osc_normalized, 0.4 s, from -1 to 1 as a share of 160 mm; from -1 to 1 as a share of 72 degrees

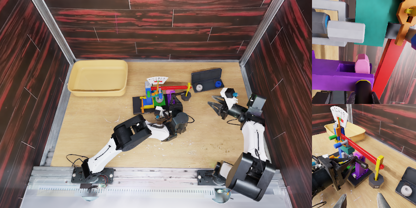R 307 -262 228, 59 78 -22, 80 -60 0, 36. L 383 -92 123, 99 14 -1, -1 12 99, 19. Camera -137 -15 981, 49 2 -87, 2 -100 -1

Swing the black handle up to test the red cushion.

[0.000, 0.000, 0.000, 0.000, 0.000, 0.000, 0.24, 0.002, 0.002, -0.002, 0.002, -0.001, 0.001, 0.16]
